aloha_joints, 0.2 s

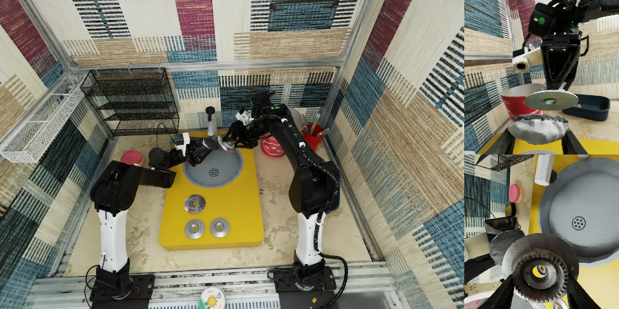R joints 16 112 115 -63 -40 23, 420 -78 252, 19 72 -67, 13 -69 -71, 53. L joints -19 124 66 87 56 -14, 425 8 237, 20 -94 26, -96 -24 -16, 45. Camera -147 -75 853, 64 -1 -77, -4 -100 -2
[-0.337, 2.169, 1.155, 1.521, 0.976, -0.246, 0.49, 0.272, 1.959, 1.999, -1.095, -0.701, 0.399, 0.57]

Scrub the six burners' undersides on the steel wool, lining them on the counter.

[-0.337, 2.169, 1.155, 1.521, 0.976, -0.246, 0.44, 0.330, 2.045, 2.148, -1.075, -0.683, 0.497, 0.30]
